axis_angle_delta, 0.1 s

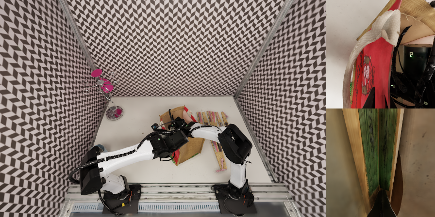R 264 26 27, -6 47 -88, 40 -80 -45, 0. L 237 44 193, 69 -10 -71, 42 -75 52, 12. Camera -114 70 872, 64 1 -77, 0 -100 -1

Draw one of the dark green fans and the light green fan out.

right position: 1.3 -3.3 -0.3; rotation: -0.94 -0.32 -0.11 9.4
left position: 0.0 0.0 0.0; rotation: -0.14 0.64 -0.75 0.1; gripper: 0.0
